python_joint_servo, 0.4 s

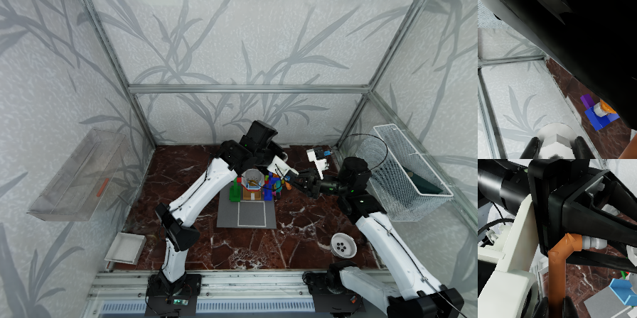R joints 10 60 56 -6 -65 21, 247 -105 364, 25 97 -7, 82 -25 -51, 12. L joints -46 112 133 -57 12 92, 332 -96 358, 39 -70 -60, -38 47 -80, 27. Camera -111 61 894, 64 -1 -77, -1 -100 0
right.servo_j([0.180, 1.043, 0.973, -0.104, -1.136, 0.369])
right.gripper.move(0.012)
left.servo_j([-0.810, 1.963, 2.315, -0.997, 0.202, 1.611])
left.gripper.move(0.027)

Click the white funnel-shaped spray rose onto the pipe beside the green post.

right.servo_j([0.180, 1.043, 0.972, -0.106, -1.136, 0.369])
right.gripper.move(0.000)
left.servo_j([-0.819, 1.956, 2.329, -0.982, 0.208, 1.587])
left.gripper.move(0.000)
